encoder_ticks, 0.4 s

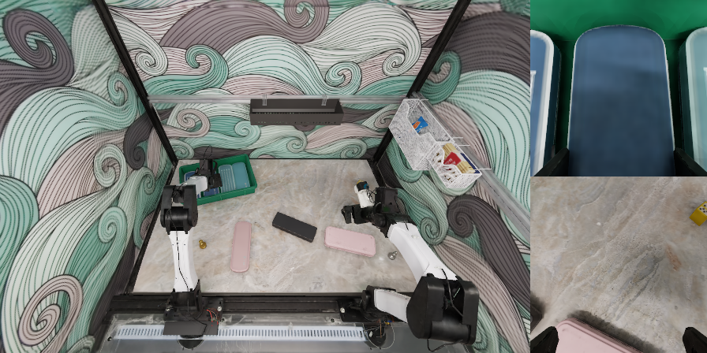R joints -7 70 45 -26 -11 -12, 330 -306 147, 65 13 -75, 18 -98 -1, 94. L joints 1 131 91 -13 -9 -11, 564 346 28, 60 17 -78, 27 -96 -1, 74. Camera -128 50 895, 65 1 -76, 1 -100 -1
1969,2839,2564,1755,1919,1909,94,2062,3540,3087,1901,1944,1925,74

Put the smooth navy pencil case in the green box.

1969,2839,2564,1755,1919,1909,94,2060,3538,3082,1900,1942,1925,33
